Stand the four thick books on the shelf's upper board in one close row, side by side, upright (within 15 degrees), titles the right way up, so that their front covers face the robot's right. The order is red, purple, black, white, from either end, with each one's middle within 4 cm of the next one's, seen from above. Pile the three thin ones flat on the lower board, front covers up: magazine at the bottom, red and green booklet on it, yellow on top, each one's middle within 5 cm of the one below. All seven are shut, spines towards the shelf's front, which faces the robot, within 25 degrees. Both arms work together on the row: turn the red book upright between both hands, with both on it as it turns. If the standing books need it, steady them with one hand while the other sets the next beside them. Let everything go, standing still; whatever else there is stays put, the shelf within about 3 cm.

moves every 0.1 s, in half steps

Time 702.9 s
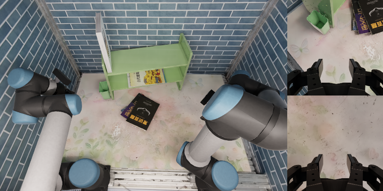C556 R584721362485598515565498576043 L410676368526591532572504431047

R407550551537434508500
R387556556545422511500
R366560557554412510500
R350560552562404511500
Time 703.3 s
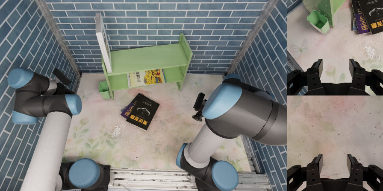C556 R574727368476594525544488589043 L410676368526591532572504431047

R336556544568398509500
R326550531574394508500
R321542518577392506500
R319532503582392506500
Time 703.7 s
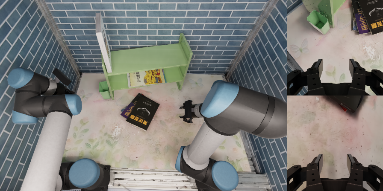C556 R554733373459584537506462592043 L410676368526591532572504431047

R320524489584396505500
R328516475584402505500
R337510462582410506500
R353504453577418506500
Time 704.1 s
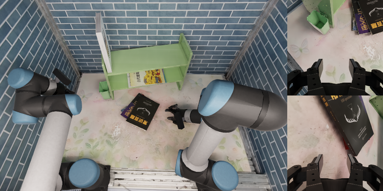C556 R533736372441569542471433568043 L410676368526591532572504431047

R370500448572428505500
R391496447563438505500
R413496453551452505500
R437496463537464504500
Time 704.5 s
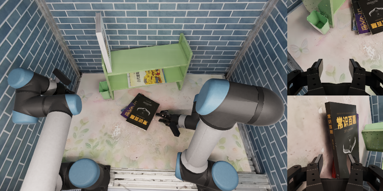C556 R517736366426554540457416533043 L410676368526591532572504431047

R460496475524478502500
R476498486514486501500
R486500492507494500500
R493500495
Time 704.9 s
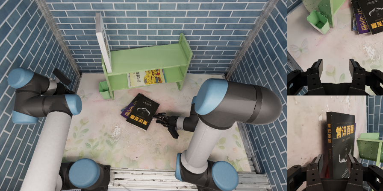C556 R514736364423550539455414523043 L410676368526591532572504431047

R495500496
R496500498
hold
hold
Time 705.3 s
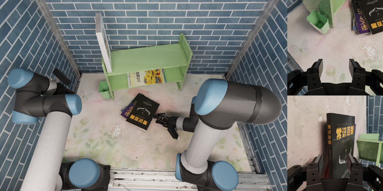C556 R513736363423550539455413523043 L410676368526591532572504431047

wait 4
R495508503
R491516505
R483524507500498500500
R479532508
R480532509
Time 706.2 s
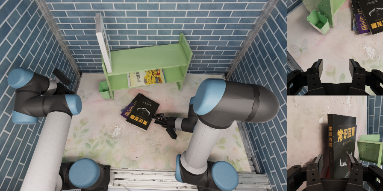C556 R511738364422550539456413522043 L410676368526591532572504431047

R473528513
R468522516
R469516518
R467512519
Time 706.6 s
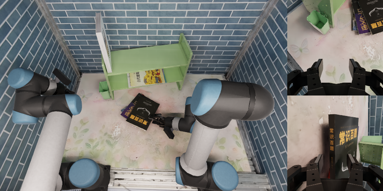C556 R507741365422550538456413522043 L410676368526591532572504431047

R465510520
R465508520
R473496518
R480482514
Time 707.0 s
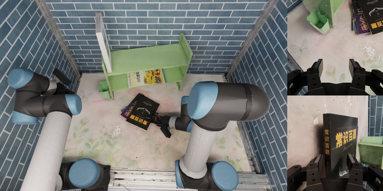C556 R503741367422550538456413522043 L410676368526591532572504431047

R493474508503500505485
R502468503506500510485
R505466501511500519478
R507466500514500529478
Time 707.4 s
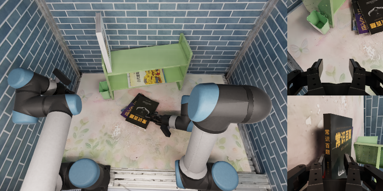C556 R503738367420546539459411520030 L410676368526591532572504431047

R505462501517500534488
R504460502519500537493
R503470501514500529478
R504482500509500520479
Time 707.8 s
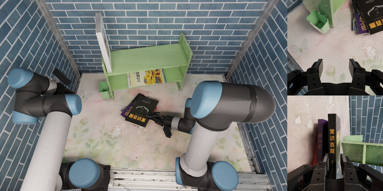C556 R503733367415531542472405514021 L410676368526591532572504431047

R504492500506500510479
R504500500503500505479
R504504500502500503488
R503504501501500502488
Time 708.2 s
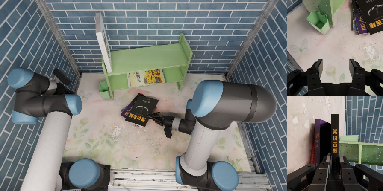C556 R503732367414527542475404512012 L410676368526591532572504431047

R503504501498500501488
hold
hold
hold
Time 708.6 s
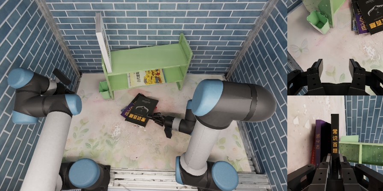C556 R503733367413527542476404512012 L410676368526591532572504431047

hold
R502478496505500509490
R502456492511500519490
R501420486510504533490
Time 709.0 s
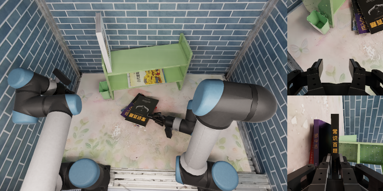C556 R504731367413524542479403511012 L410676368526591532572504431047

R496392481509508543490
R489378485495514547490
R482374489483518547490
R478376494472520544490
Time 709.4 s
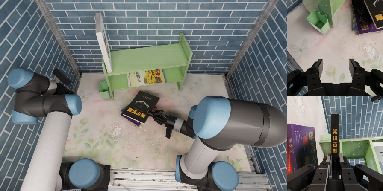C556 R503718366412508547497401513012 L410676368526591532572504431047

R474378499465522543490
R473380502461524544490
R472382504460526542490
R472382504458526543490
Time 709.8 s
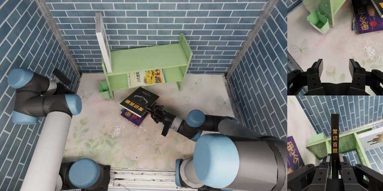C556 R500704367417502555517405528012 L410676368526591532572504431047

R472382504458526543490
R472382504458526543490
R473380506458526543490
R473380506460526542490
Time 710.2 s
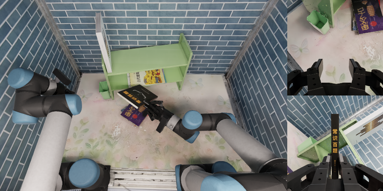C556 R497691368423499564536417542012 L410676368526591532572504431047

R473380506460526542490
R473380506460526542490
R473380506460526542490
R473378506458526543490
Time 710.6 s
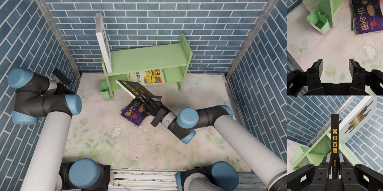C556 R494678369431499573554433551012 L410676368526591532572504431047

R473378506458526543490
R474378503458526543490
R474378503458526543490
R474378503460526542490
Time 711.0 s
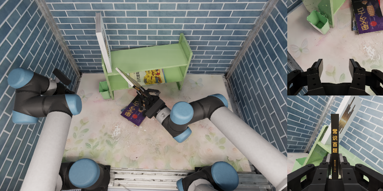C556 R491664370440502580570454554012 L410676368526591532572504431047

R474378503460526542490
R474380503460526542490
R474380503458526543490
R472382504458526543490
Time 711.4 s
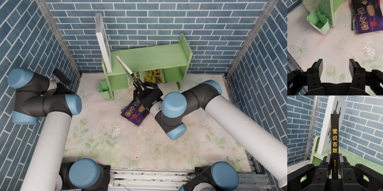C556 R488652371447507585581473553012 L410676368526591532572504431047

R472382504458526543490
R479408503468520532490
R487434501478514522490
R492460498489508513490
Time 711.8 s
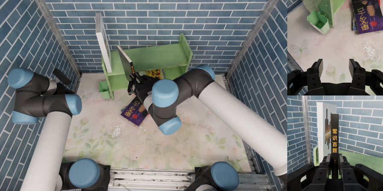C556 R485640372454514588588496547012 L410676368526591532572504431047

R496476498495504507490
R498486497
R498490497
R498492497
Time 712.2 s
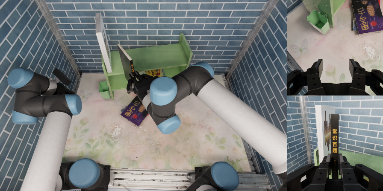C556 R485638372455515588589498545012 L410676368526591532572504431047

R499494498
hold
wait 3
R494498513502502499490
R476492551504508500490
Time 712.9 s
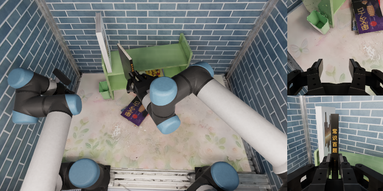C556 R485637372455514588589499545012 L410676368526591532572504431047

R449490603510518501490
R420494657515528503490
R392508697519538505490
R374528714522542506490
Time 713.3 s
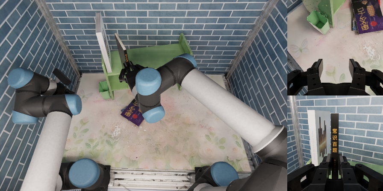C556 R476636388465508593593497536012 L410676368526591532572504431047

R368550708520544507490
R377564679517540506490
R402564635512532505490
R434552586506522503490
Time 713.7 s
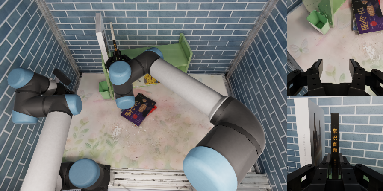C556 R462641411480500598598498520012 L410676368526591532572504431047

R459536549504512502490
R477522525503506501490
R488514511
R494510506
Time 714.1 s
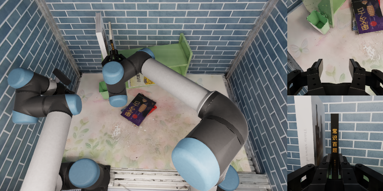C556 R459644415484498599599499516012 L410676368526591532572504431047

R498508504
R498506504
R498506501
hold
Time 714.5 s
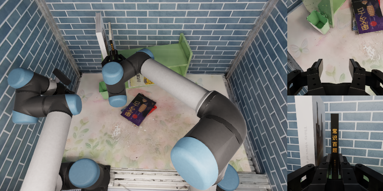C556 R458645415484498599599498516012 L410676368526591532572504431047

hold
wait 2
R494508501
R488518503
R483522503
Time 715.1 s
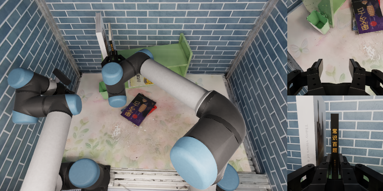C556 R458646415484498599599498516012 L410676368526591532572504431047

R485524502
R488522503
R492516502
R496510500
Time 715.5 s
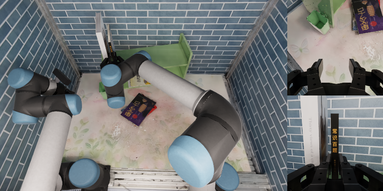C556 R456648416484498599599498516012 L410676368526591532572504431047

R500508500499500503514
R504506500
R507506500498500501508
R507504500500500500508
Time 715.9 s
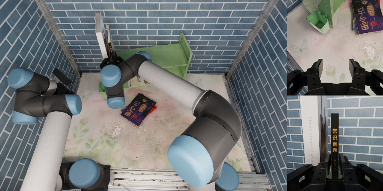C556 R456649416484498599599499516016 L410676368526591532572504431047

R510504501500500500508
R510502501
R512496489
R513490479
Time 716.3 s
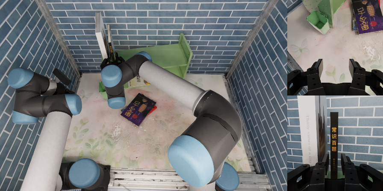C556 R456649416484498599599499516023 L410676368526591532572504431047

R513486467
R512484461
R510484462
R514482460501498497500
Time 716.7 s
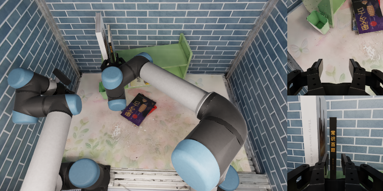C556 R458647412484498599599499516024 L410676368526591532572504431047

R518480459500496493500
R521480460501494490500
R524478458502494487500
R524478458504492486500
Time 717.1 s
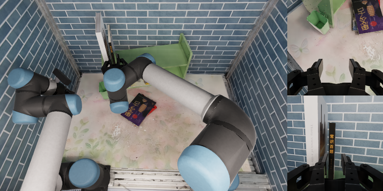C556 R459645408482498598598495518024 L410676368526591532572504431047

R523480464503494489500
R524480465504492486500
R524480470503492485500
R526482473504490484500
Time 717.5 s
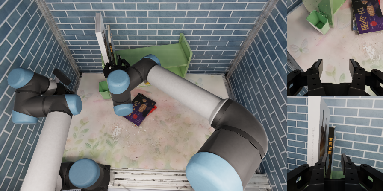C556 R462643403479497598597490521024 L410676368526591532572504431047

R527482475504490484500
R526484478503492485500
R525486479504492486500
R522488483502494487500
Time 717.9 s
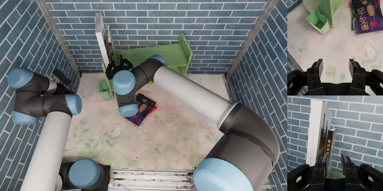C556 R464640401475497597596483524024 L410676368526591532572504431047

R521490484503494489500
R520490486501494490500
R520492486501494490500
R518492487501496490500
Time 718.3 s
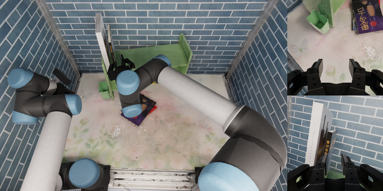C556 R466639399473497596594479526024 L410676368526591532572504431047

R516492488502496492500
R516494488500496493500
R515494489500496493500
R513494490501496495500
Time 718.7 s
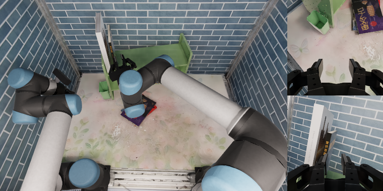C556 R467638398471497596593476528024 L410676368526591532572504431047

R513496490501498495500
R512496493
R512496493500498496500
R512496493
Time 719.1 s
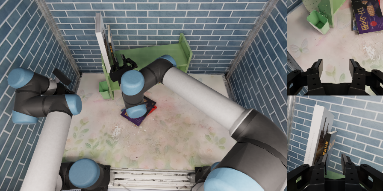C556 R468638397470497595592474528024 L410676368526591532572504431047

R510496494500498496500
R510498494
R510498494501498495500
R510498494
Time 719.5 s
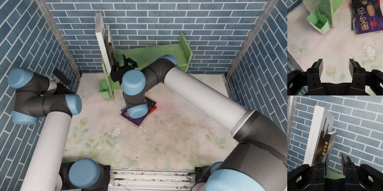C556 R469637396469498595592473529024 L410676368526591532572504431047

R510498494501498495500
R510498494
R510496494500498496500
R510498494
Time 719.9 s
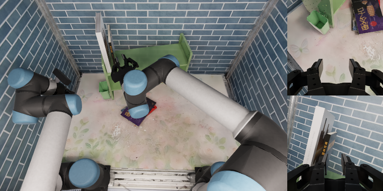C556 R469637396468497595591471530024 L410676368526591532572504431047

R509498495
R509500495
R507500496
R506502499
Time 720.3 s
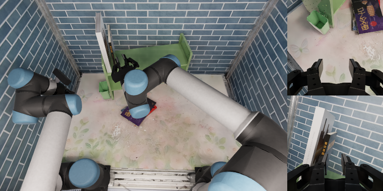C556 R470636395468498595591470530024 L410676368526591532572504431047

R506502499
R504502500
R503502498
hold
hold
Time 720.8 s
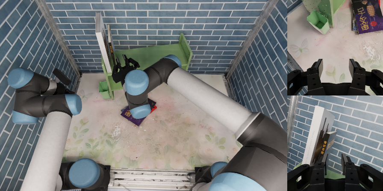C556 R470637395468498595590470530024 L410676368526591532572504431047

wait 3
R499504503501498497500
R500516504500498493500
R501536509502496483500
R504560514501492474500
R507588517501490462500
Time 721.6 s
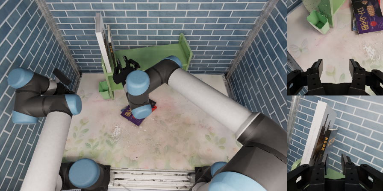C556 R471640396466500594588464532024 L410676368526591532572504431047

R511618519502486452500
R516644521502482443500
R522668518503478434500
R528686512503474429500
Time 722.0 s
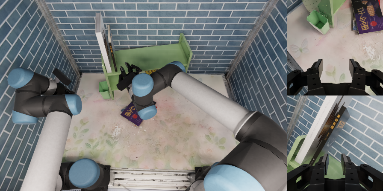C556 R473655398460507592575445537024 L410676368526591532572504431047

R534702503504470424500
R541712490503466422500
R547720477505462421500
R552722463506458423500
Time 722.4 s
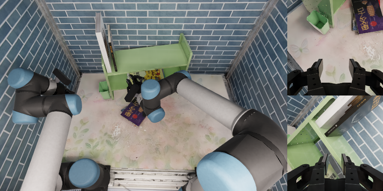C556 R477680397453520586548424544024 L410676368526591532572504431047

R555720447507454424500
R558714432507450429500
R559704418509448432500
R558692404511448438500
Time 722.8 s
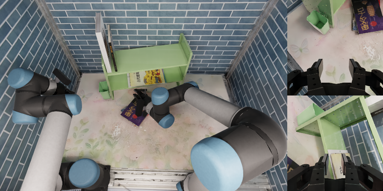C556 R484705390444533576513413547024 L410676368526591532572504431047

R554676393512446445500
R551658385512448454500
R545640382514448460500
R539620380512452465500
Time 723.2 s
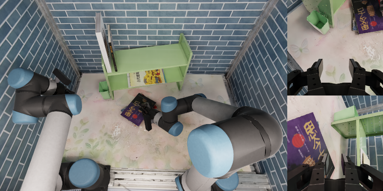C556 R490725377437542565484411542024 L410676368526591532572504431047

R533602381513454471500
R526584390512458477500
R521568400512464481500
R516554412511470487500
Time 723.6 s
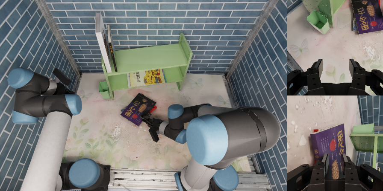C556 R494736363431546556468411533024 L410676368526591532572504431047

R512540428508476491500
R507528448506482494500
R504518467502490496500
R502512480502494499500
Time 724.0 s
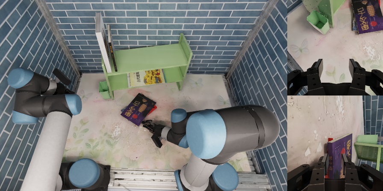C556 R495739356428546551463411527024 L410676368526591532572504431047

R501508490
R500506496
R501504497
hold
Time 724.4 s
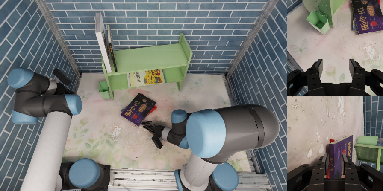C556 R495740355427546551463411527024 L410676368526591532572504431047

hold
hold
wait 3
R498498501500500500519
R495498503500500500519
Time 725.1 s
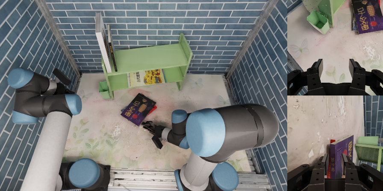C556 R495740355427546551463411527024 L410676368526591532572504431047

R495498503500500500519
R493498504500500500519
R492498507500500500508
R492498507
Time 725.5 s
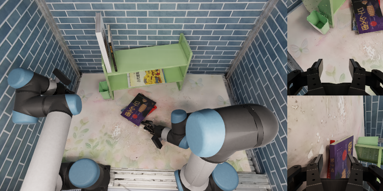C556 R495740355427546551463411527043 L410676368526591532572504431047

R491498508
R491498508
R490498506
R490498506
